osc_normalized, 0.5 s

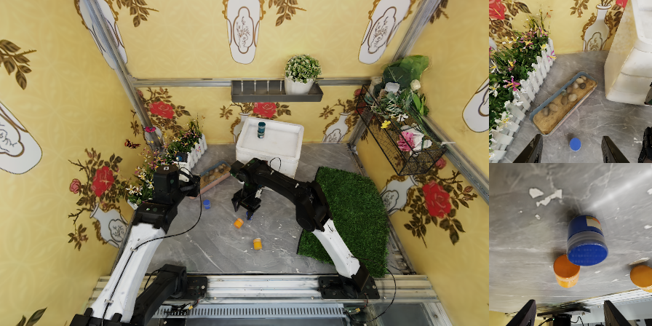R 268 75 73, -34 23 -91, -59 -81 2, 62. L 314 259 278, 86 -13 -49, -14 -99 0, 51. Camera -129 59 875, 65 1 -76, 0 -100 -1

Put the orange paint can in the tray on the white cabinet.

[-0.081, 0.091, -0.269, 0.000, 0.000, 0.000, -0.32, 0.006, 0.000, 0.012, -0.001, -0.010, 0.001, -0.12]
